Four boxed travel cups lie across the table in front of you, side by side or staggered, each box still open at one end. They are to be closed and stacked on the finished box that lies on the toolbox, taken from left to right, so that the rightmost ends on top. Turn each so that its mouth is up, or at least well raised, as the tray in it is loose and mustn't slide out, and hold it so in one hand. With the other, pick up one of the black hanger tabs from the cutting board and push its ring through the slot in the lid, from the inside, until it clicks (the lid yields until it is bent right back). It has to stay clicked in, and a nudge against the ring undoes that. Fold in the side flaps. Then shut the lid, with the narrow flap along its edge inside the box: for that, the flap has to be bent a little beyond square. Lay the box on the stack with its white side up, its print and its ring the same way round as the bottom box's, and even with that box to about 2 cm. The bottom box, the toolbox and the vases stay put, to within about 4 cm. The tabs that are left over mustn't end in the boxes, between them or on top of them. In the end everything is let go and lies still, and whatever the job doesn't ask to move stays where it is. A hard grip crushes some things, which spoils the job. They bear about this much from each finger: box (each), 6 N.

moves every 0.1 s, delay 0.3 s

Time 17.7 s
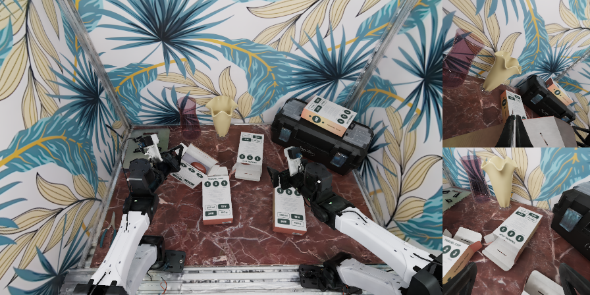C552 R553674360460537584590500543090 L467659368546507588570436468002

R436480484505472504500 L492499498515502505500
R436479484506472505500 L491501499512503508500
R438479486506474505500 L487503501511504513500
R440479488506475505500 L484505502510505517500
R450479494506481505500 L480508503510506522500
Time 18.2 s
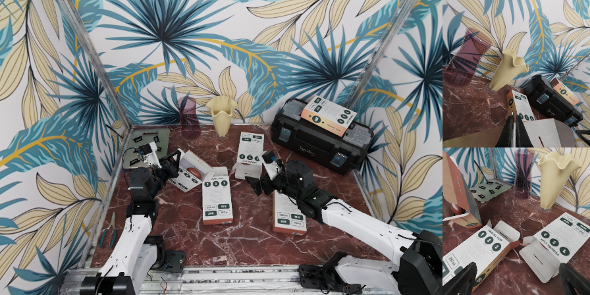C552 R530676354435540565571502570090 L463665368544502590572439466002

R459479498506486505500 L479511504510507525500
R466481503506491504500 L480514505510508528500
R468482506505493504500 L483516505511509530500
R469484509505495504500 L488517503511510529500
R469485511505497503500 L492516502511510527500
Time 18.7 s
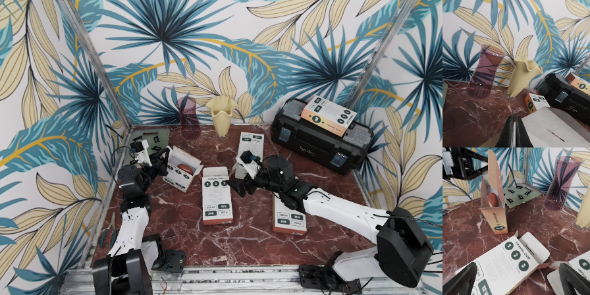C552 R512675352421538548553503585090 L451666372541503591584459463002

R469485512504497503500 L498515499509510522500
R470485513504498503500 L502512497507510519500
R472485514504499503500 L507508495505510512500
R473488513504500503500 L509506494503509507500
R480489509503500502500 L509506493501507503500
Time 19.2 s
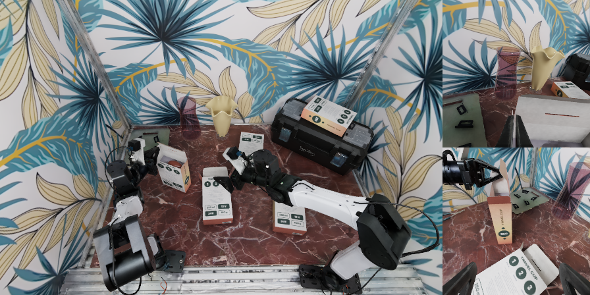C552 R501674356418537544549503587090 L441672377541507591591490460002

R488489505503500502500 L508506493500505502500
R494488503503500503500 L508506493500505501500
R495489502503500503500 L508506494499505500500
R495489502503500503500 L507506494499504499500
R495489502503500503500 L507506494499504499500
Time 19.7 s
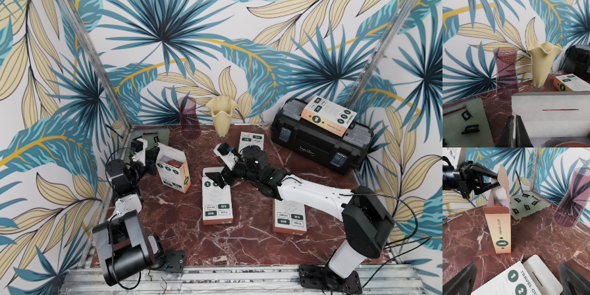C552 R494674359418536545549502587090 L442672378544507590590500456002

R495490501502499502500 L506506495498503499500
R495492501 L505506496498503498500
R497496500 L504506497498502498500
L504506497497502498500
R500502499 L503505499497501498500
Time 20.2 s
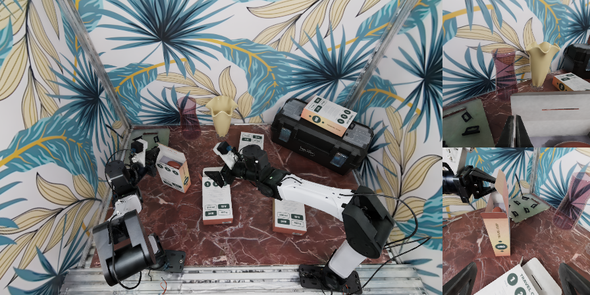C552 R493672360418534545549501587090 L442672377545507589589502455002

R500502499 L502506499497501498500
L502506499497501498500
L502506499497501498500
L502505499497501498500
L501505499497500498500
L501506499497500498500
L501505499497500498500
L501505500497501498500
L501505500497501498500
L501505500497500498500
R491506503499500500500 L501505500497500498500
R482510507499499501500 L501506500497500498500
R473513511499498502500 L501505500497500498500
R469512513500498504500 L501505500497500498500
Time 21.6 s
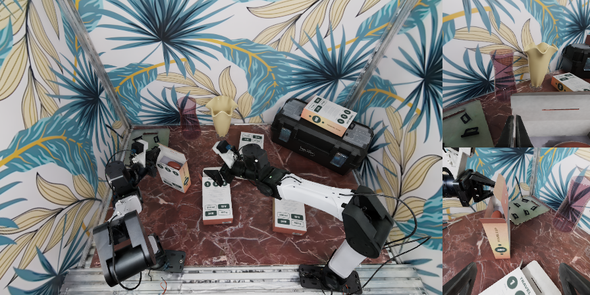C552 R493671360417533545548501587090 L442672376546506589589503454002

R471503513501498505500 L501505500497501498500
R473496511501499506500 L501505500497500498500
R477489510502499505500 L501506500497500498500
R478486510502500505500 L501505500497500498500
R481487510501500504500 L501506500497501498500
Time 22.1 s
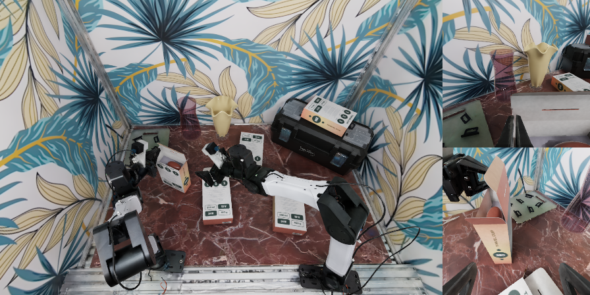C552 R483680364417536542546503589090 L442672376546506589589503454002

R483491509 L501505500497500498500
R487491507 L501505500497500498500
R489491505 L501505500497501498500
R489492505 L501505500497500498500
R488493506 L501505500497501498500
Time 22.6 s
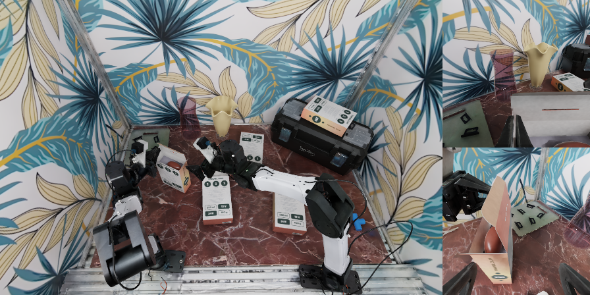C552 R474676368415531542545502589090 L442672376546506589589503454002

R487499507 L501505500497500498500
R487503507498501499500 L501505500497501498500
R488509506498501498500 L501505500497500498500
R489513506498501498500 L501505500497500498500
R490515505 L501505500497500498500
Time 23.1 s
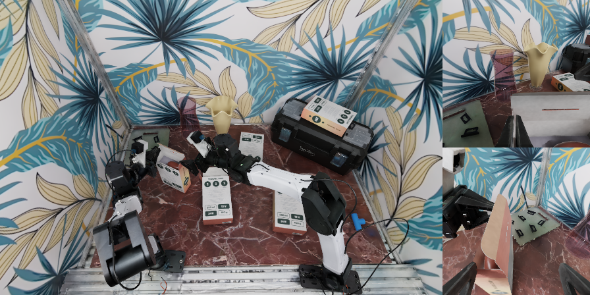C552 R469671371414529542544502590090 L442672376546506589589503454002

R490516506 L501505500497501498500
R498509496 L501505500497500498500
R506500486 L501505500497500498500
R512494477 L500505498493500501522
R516487472500502502500 L498505496489500503522
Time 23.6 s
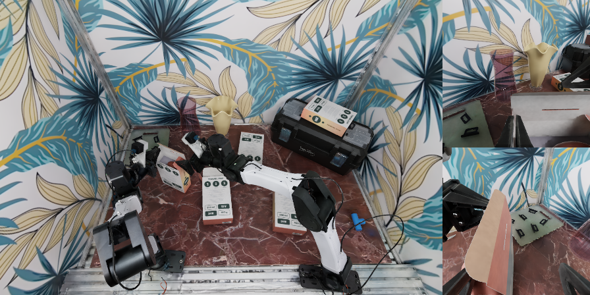C552 R465675372414532541544503590090 L442672376546506589589503454002

R510496474502501503500 L494500496485498507513
R503502479504502505500 L489496497483495511500
R494510486507502509500 L486496496481495513500
R490515491508503512500 L483494495481494516500
R485516500509503515500 L481493497485493518500
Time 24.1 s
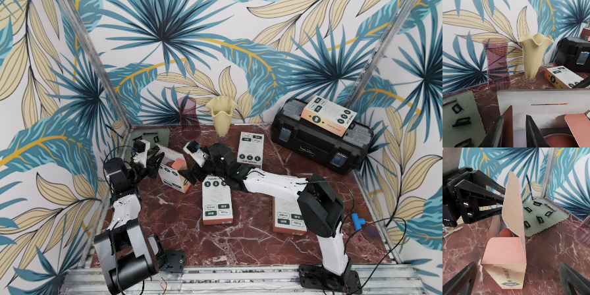C552 R467680363415534540544503590090 L444674374550518585587496450023

R482523507509503515500 L480490499489493519500
R482525511508503515500 L479490504496493518500
R482521512508502516500 L480488508501494516500
R482512512508502517500 L480485512506494515500
R481503512509502519500 L481485514507494514500
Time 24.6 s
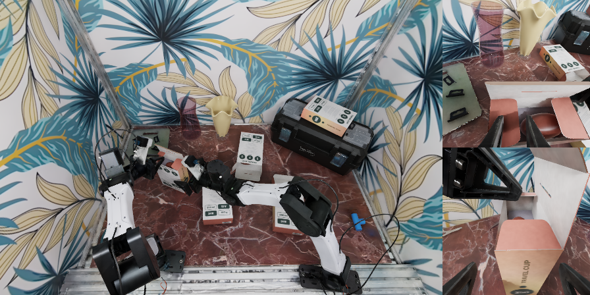C552 R462691360412524542544501590089 L444676369549544575586486451024

R487490509508501516500 L481484514508494513500
R494483505506501512500 L481484515508494513500
R499480503504501509500 L481484514508494512500
R499480502503501507500 L484485513508495510500
R500485502502501505500 L488487510507496507500
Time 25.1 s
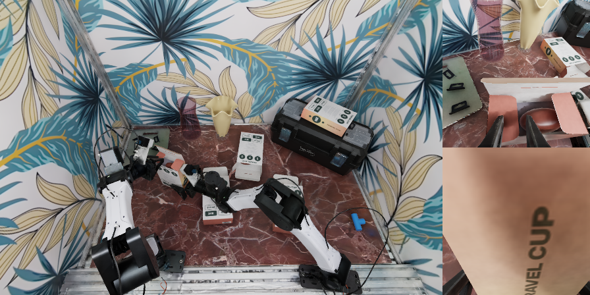C552 R456704364411511544544500590089 L444677368547549573587488452024

R500489501501501504500 L492490507506498505500
R500491501501501503500 L496492505504499503500
R500493501 L499494503503500501500
R500495501 L500496501
R500497500
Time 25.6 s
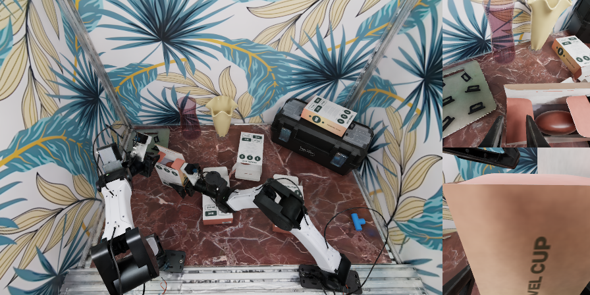C552 R455700364411505544544500590089 L440674371540550577589498455024

R500498500 L502500499
L502500498
L502500498
L502500498
L502500498
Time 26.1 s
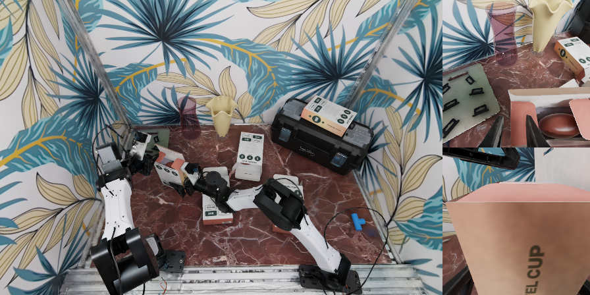C552 R455699365411503545545501589089 L439673372539548579590500456024

L502501499
L502501499
L501502499
L501502499
R500499500500500500464 L501502499
R500499500500500500464 L500502499
R500499500500500500481 L500502499
L500502499
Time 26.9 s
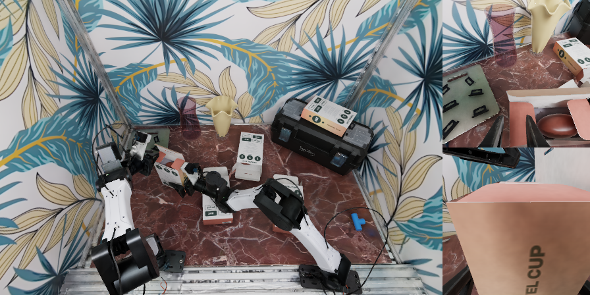C552 R455699364411503545545501589081 L440673372540548578589500455024

L500502499
L500502499
L505502499499502500500
L511502499499503500500
L516502500499505500500
L518501500500506500500
L514505499499505500500
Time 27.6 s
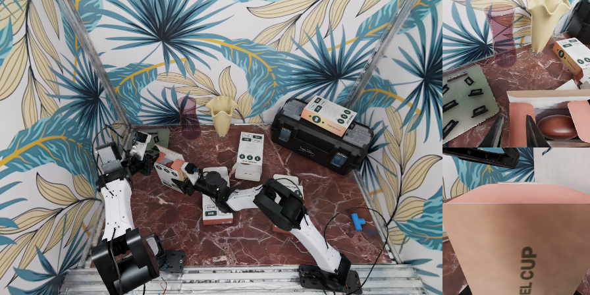C552 R455699365411503545545501589056 L440673372540548578589500455024

L510508499498503500500
L508512498496503499500
L507514498496502499500
L505513499496501499500
L504511499497501499500
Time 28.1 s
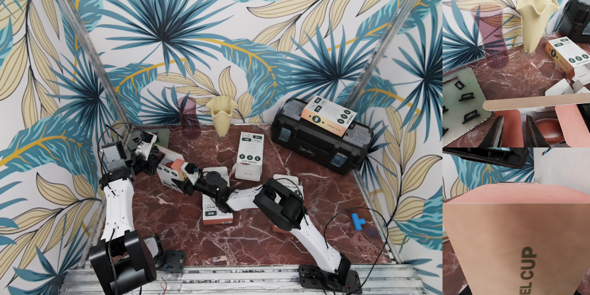C552 R455699365411503545545501589056 L445673371545548575586499449024

L502507501
L501506501
L501506501
L501506501
L501505501
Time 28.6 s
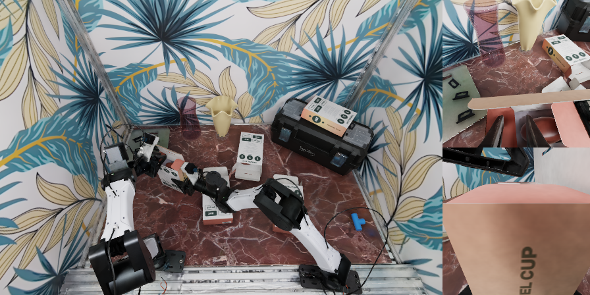C552 R455699365411503545545501589056 L447675371546549574586497448024

L500503502
hold
hold
hold
hold
hold
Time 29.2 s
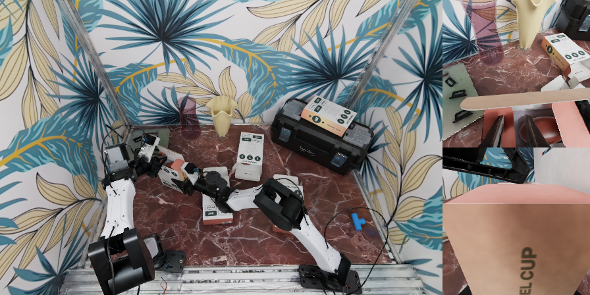C552 R455699365411503545545501589056 L447677371547550573585496448024

L498495498500497501500
L496490495501493502500
L495485495502491503500
L496482494502490503500
L499486502500492502500
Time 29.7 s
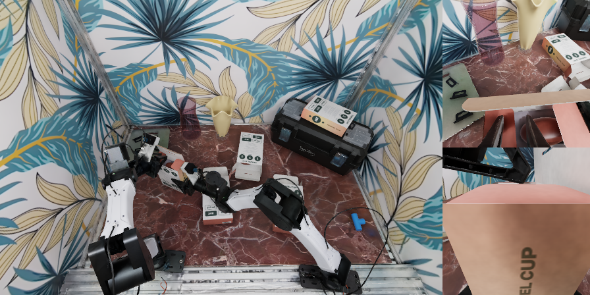C552 R455699365411504545545501589056 L447676371546550573586496449024

L501490510498494501500
L503491516499496500500
L502489520500497501500
L502489521502497501500
L503488522503497501500
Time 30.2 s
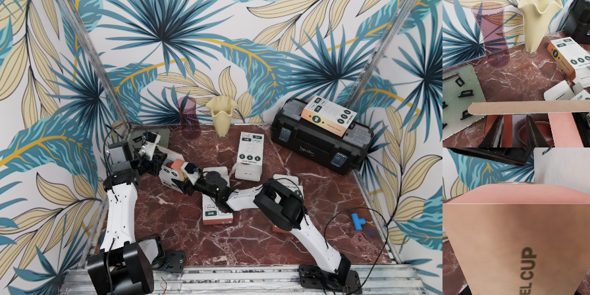C552 R455699365411504545545501589056 L448673371540550577589499455024

L500487517504497501500
L498486512504497502500
L484483507504497502500
L474480505504498502500
L460480508504499501500
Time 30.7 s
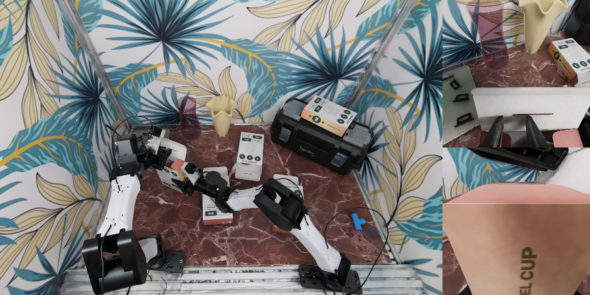C552 R455699365411504545545501589056 L451674377540552576589497455024

L453482509503501501500
L451486514502503500500
L451488517503505500500
L459495523504505500540
L467502527505504500540
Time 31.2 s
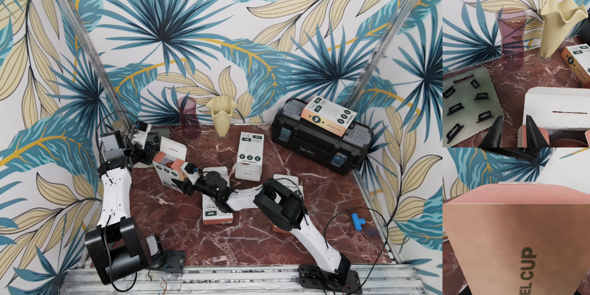C552 R455699365411504545545501589056 L436669381534551579592498461024

L482513534506502500531
L488519541508499501510
L493525546510497501505
L496534547509495500500
L495539541508493500500
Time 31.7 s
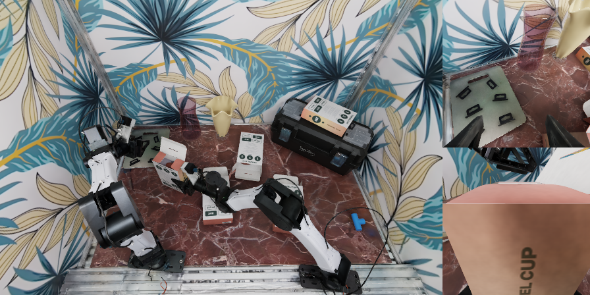C552 R455699365411504545545501589056 L421674391536550579592496461069

L492537537508492501500
L491535531509493502500
L491535528509494503500
L492538524508495502500
L493540522507495502500
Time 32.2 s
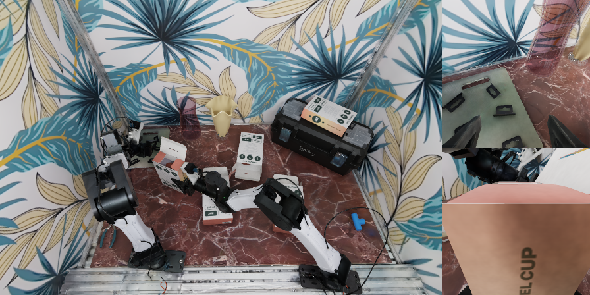C552 R455699365411504545545501589056 L422693405534546582593495464072

L494535520507496502500
L495530518506496502500
L495514513506497502500
L494501509505497503500
L494494506505498502500
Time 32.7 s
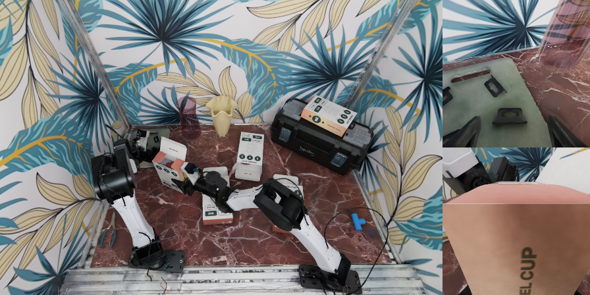C552 R455699365411504545545501589056 L421713413531543585595496468072

L495494505504498502500
L496497503
L497499502
L498501501
L498502500
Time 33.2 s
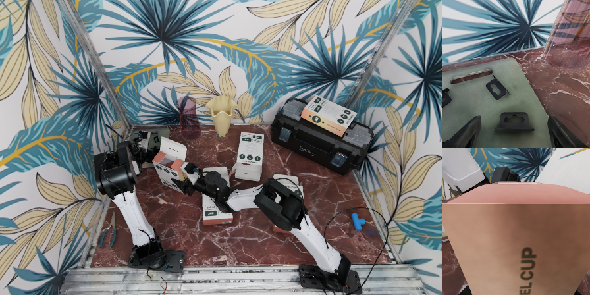C552 R455699365411504545545501589056 L421715415528540587595499470072

L499503500
L500503499
L500503499
hold
hold
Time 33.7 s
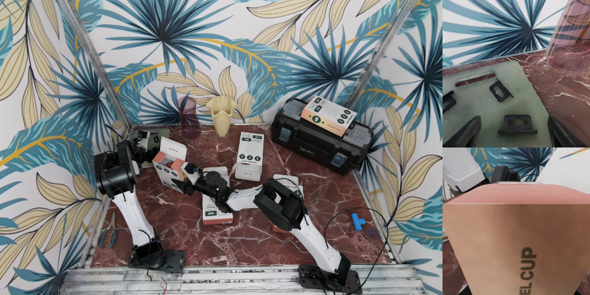C552 R455699365411504545545501589056 L420714416527539588596500471072

L502509498
L503517497
L503520497
L503518499
L502510502
L501507503
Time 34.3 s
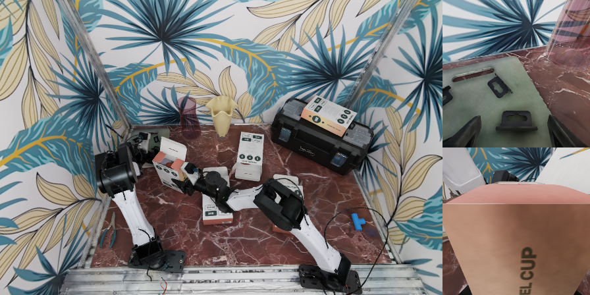C552 R455699365411504545545501589056 L420718415527540588596499471072

L501508501
L501508499
L501509498
L502510497496500500500
L502510497496500500500
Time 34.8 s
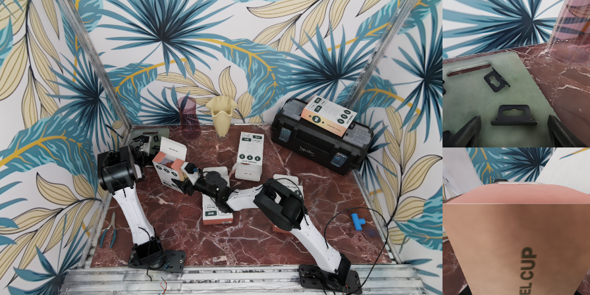C552 R455699365411504545545501589056 L421721415527537589596500471072

L502510497496500500500
L502510497497500500500
L502509497497500500500
L502509497497500500500
L502509497497501500500
L502509497497500500500
L502508497497500500500
L502508497497500500500
L501508497497500500500
L501508497497500499500
L501508497497500499500
L501508497497500499500
L501508497497500499500
L501508497497500499500
L501508497497500499500
L500507499497500499500
L500506502497500499500
L500506502497500499500
L499506501
L499506499
L499505498
L498505498
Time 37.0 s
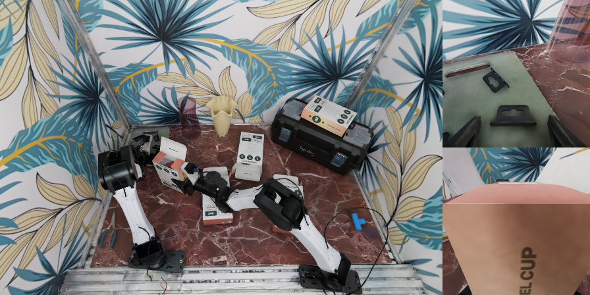C552 R455699365411504545545501589056 L421721416527537589596500470072

L498505498
L499506498
L499505498
L498505498
L498505498
L498505498
L499505498
L499505498
L499505499
L499506500
L499505501
L499505500
L499506500
L498505499
L498505499
L498505499
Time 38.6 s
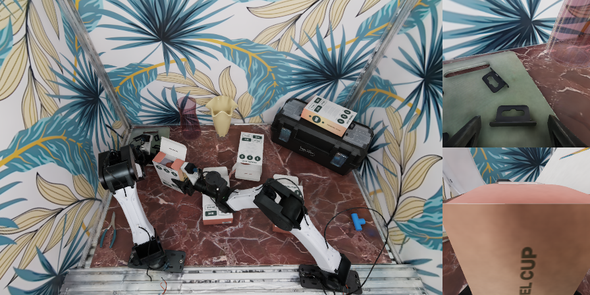C552 R455699365411504545545501589056 L421721417528537589595500470072

L498506499
L498506499
L498505499
L498505499
L498505499
L498506499
L498505499
L498506499
L498507500
L498507500
L498507500
L498507499
L498507498
L498507498
L498507498
L498507498
L498507498
L498507498
L498507498
L498507498
L498507498
L498507498
L498508499
L498509500
L498509500
L498509499
L498509498497499500500
L498509497497499500500
L498509497497499500500
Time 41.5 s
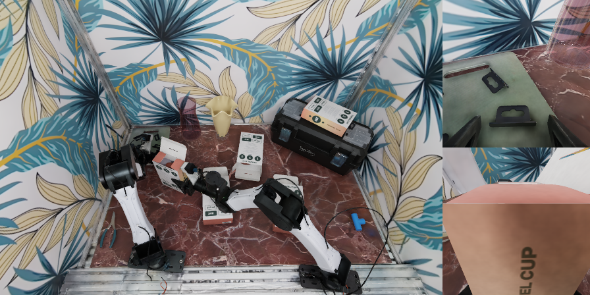C552 R455699365411504545545501589056 L422721418528536589595501470072

L498509497497499500500
L497509497497499500500
L498509497497499500500
L498509497497499500500
L498509497497499500500
L498509497497499500500
L498509497497499500500
L498509497497499500500
L497499498497499500500
L497489498497499500500
L498480499497498500500
L498470500498498500500
L498474502500498500500
L497477505503497500500
L495475508506498500500
L495474508506498500500
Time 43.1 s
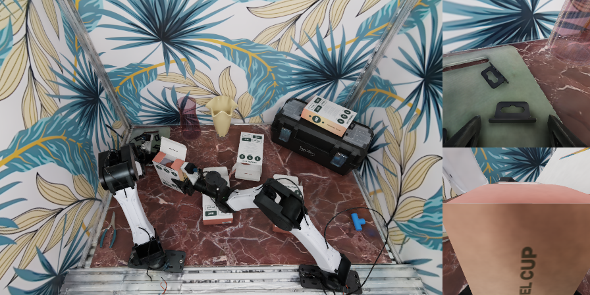C552 R455699365411504545545501589056 L422722416527543586596497471072

L496473508506498500500
L496474508506498500500
L496473507506499500500
L496473507506499499500
L496474507506499500500
L496475508507499500500
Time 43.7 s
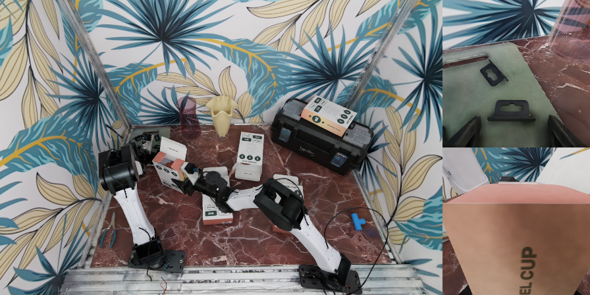C552 R455699365411504545545501589056 L422722416526545585596497472072

L496476508507499501500
L496480508507500501500
L497485507506500501500
L498490505505501501500
L500495502503501501500
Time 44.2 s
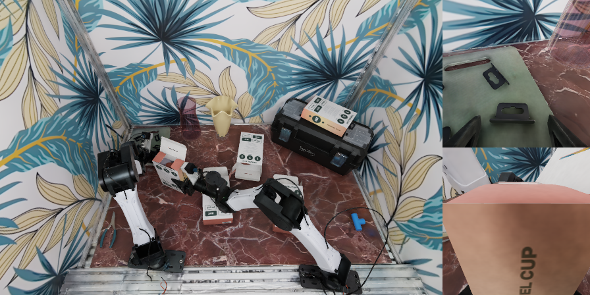C552 R455699365411504545545501589056 L422719416526544586596496473072

L501498501
hold
hold
hold
hold
